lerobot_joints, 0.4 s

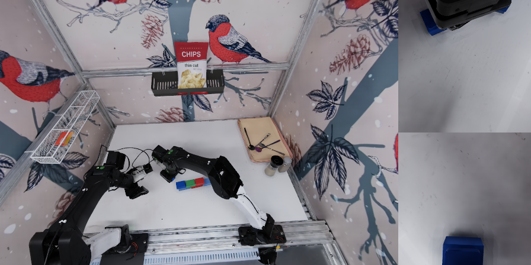R joints 55 136 117 -58 3 3, 299 115 47, 15 18 -97, 78 -63 0, 53. L joints 0 66 49 -59 25 60, 214 229 127, 19 -43 -88, -90 -44 1, 73. Camera -125 -28 871, 66 -2 -75, -5 -100 -2
{"right_j1.pos": 55.4, "right_j2.pos": 135.9, "right_j3.pos": 117.2, "right_j4.pos": -58.1, "right_j5.pos": 2.7, "right_j6.pos": 2.8, "right_grip.pos": 59, "left_j1.pos": -0.2, "left_j2.pos": 66.1, "left_j3.pos": 48.8, "left_j4.pos": -59.4, "left_j5.pos": 25.0, "left_j6.pos": 60.3, "left_grip.pos": 82}

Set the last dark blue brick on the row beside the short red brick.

{"right_j1.pos": 55.4, "right_j2.pos": 136.7, "right_j3.pos": 112.7, "right_j4.pos": -52.2, "right_j5.pos": 2.8, "right_j6.pos": 3.4, "right_grip.pos": 59, "left_j1.pos": -0.2, "left_j2.pos": 66.1, "left_j3.pos": 48.8, "left_j4.pos": -59.4, "left_j5.pos": 25.0, "left_j6.pos": 60.3, "left_grip.pos": 82}
